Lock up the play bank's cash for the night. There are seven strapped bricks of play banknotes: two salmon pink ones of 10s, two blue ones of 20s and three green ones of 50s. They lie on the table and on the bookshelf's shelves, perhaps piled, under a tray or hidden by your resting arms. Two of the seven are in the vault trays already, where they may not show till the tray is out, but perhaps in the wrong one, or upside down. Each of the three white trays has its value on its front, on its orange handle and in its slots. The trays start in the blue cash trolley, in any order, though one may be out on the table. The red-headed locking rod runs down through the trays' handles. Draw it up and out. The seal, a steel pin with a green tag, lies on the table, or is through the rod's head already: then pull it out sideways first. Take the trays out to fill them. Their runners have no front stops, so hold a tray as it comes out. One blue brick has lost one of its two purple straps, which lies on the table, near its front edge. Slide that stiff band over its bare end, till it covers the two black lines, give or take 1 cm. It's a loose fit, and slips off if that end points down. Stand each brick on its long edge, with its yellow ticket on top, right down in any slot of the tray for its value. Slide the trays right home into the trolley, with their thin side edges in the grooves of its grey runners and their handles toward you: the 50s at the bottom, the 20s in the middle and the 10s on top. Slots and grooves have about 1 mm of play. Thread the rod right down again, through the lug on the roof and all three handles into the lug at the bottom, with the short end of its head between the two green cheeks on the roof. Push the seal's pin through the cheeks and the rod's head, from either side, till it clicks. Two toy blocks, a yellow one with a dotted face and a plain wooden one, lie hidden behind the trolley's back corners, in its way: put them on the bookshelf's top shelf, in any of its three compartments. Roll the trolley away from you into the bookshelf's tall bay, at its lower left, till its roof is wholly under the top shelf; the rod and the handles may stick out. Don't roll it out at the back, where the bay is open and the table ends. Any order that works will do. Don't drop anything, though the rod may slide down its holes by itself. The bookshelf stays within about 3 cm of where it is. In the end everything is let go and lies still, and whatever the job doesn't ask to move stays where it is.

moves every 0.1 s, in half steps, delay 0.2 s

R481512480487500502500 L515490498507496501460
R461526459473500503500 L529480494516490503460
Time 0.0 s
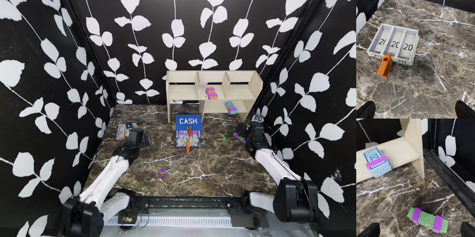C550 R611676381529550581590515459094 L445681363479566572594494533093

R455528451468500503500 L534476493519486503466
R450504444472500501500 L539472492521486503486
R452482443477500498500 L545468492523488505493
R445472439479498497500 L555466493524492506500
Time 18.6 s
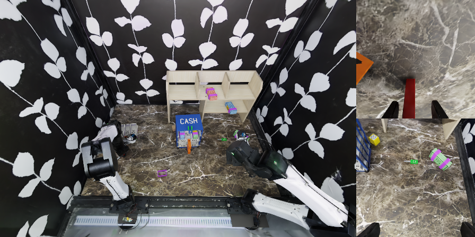C550 R578659334514575565599485496094 L419712354494599490577498436038

L503436506501498501500
L511428515511490497500
L518434516518482492500
L520460526528476487500
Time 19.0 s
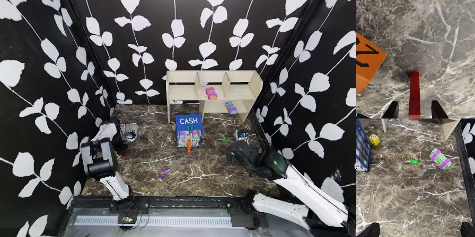C550 R578659334514575565599485496094 L418707355493599491578500437038

L516478544537472485500
L511488553543470485500
L508494553549466485500
L508496548550466483500
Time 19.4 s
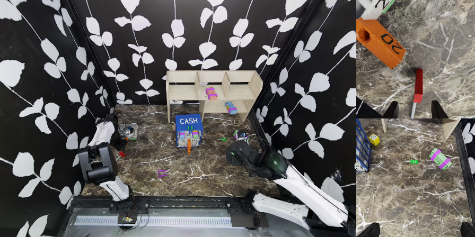C550 R578659334514575565599485496094 L419700359496600503585505447038

L507494549553464483500
L505492548553464483500
L502490548554464484500
L502490542552468485500
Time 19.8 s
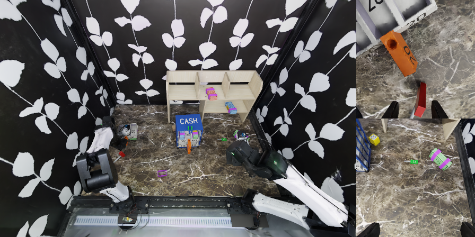C550 R578659334514575565599485496094 L419700362499598522593508464038

L501490541547470486500
L501488541545474489500
L501488538542478489500
L499486537541478491500
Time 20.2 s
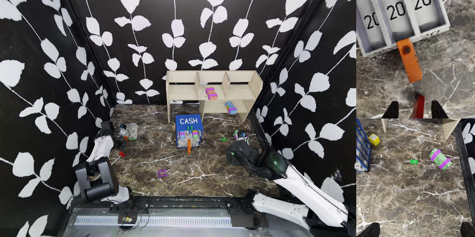C550 R578659334514575565599485496094 L420701363500593537598508481038

L496482537541478491500
L498480538542478492500
L499480537542480492500
L498480536542480492500
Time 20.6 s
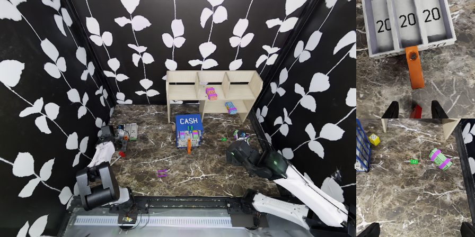C550 R578659334514575565599485496094 L420702365497586551600505496038

L498478536542480492500
L500480530535486494500
L503482524530490497500
L505486518523496499500
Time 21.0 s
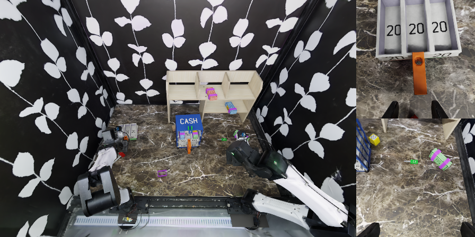C550 R578659334514575565599485496094 L419703366494579560600501508038

L506492514520498499500
L506494511516498501500
L505492512516500501500
L504486514514500502500
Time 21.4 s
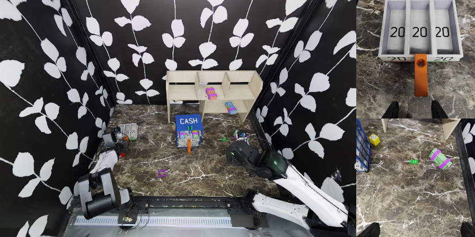C550 R578659334514575565599485496094 L419703366493576564599498513038

L502484515513502504500
L502484515513502504500
L504486514513502504500
L504486514513502504500
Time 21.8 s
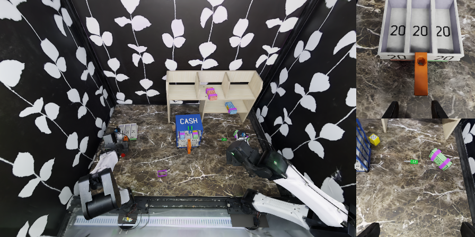C550 R578659334514575565599485496094 L419704366493576565599497515038

L502488513510502504500
L499490510509502502500
L499494507
hold
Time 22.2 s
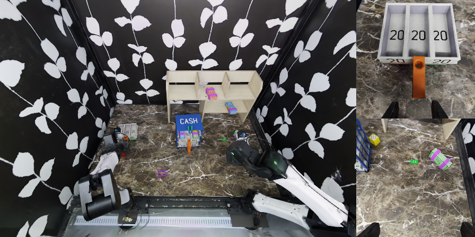C550 R578659334514575565599485496094 L420703367492573568599498514038

hold
hold
hold
hold
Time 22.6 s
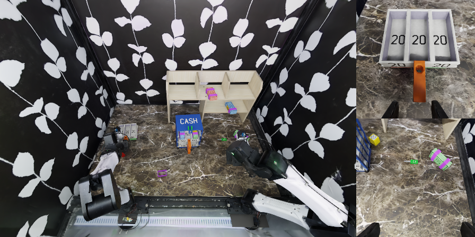C550 R578659334514575565599485496094 L419702368492572569599498514038

L501508514503502500500
L500512530504500501500
L498518538507500501500
L499516528
L494512522503498500500
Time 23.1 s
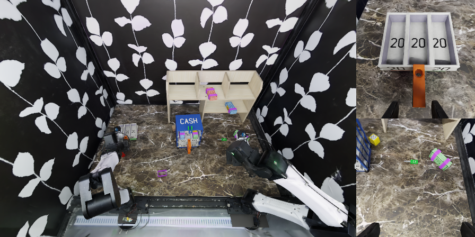C550 R578659334514575565599485496094 L420703370492570571599498513038

L495514517
L498524514496498499500
L499524513
L498520511
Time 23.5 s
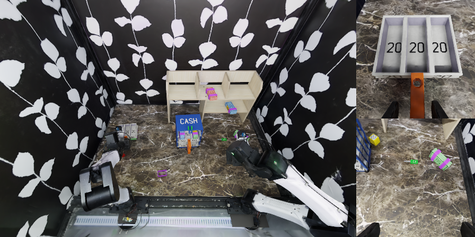C550 R578659334514575565599485496094 L420705373493569572599498512038

L496518510496498499500
L496520510
L496518507494498500500
L496510507
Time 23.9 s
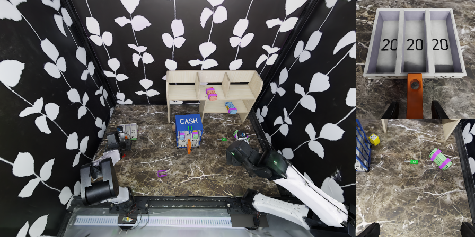C550 R578659334514575565599485496094 L420708374494571570599497512038

L496504507
L495502509
L493502507
L493502507
L493500507
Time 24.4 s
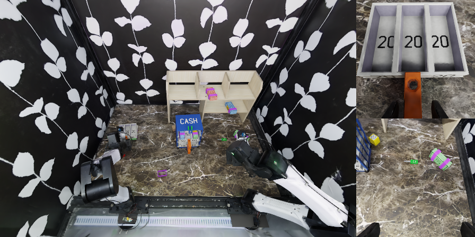C550 R578659334514575565599485496094 L421709374494572569599497511038

L495498506
L497498503
hold
hold
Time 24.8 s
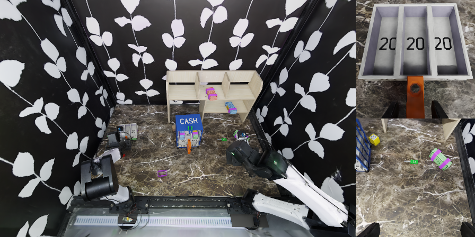C550 R578659334514575565599485496094 L420709375493572569599498512038

hold
L500502500499500499462
L500502500499500499462
L501502499499500499485
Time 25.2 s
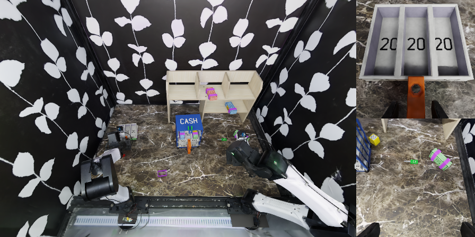C550 R578659334514575565599485496094 L420709375493572569599498513027

L500502497500500500485
L500502497500500500485
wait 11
L505492488494500497490
L507482480488500495490
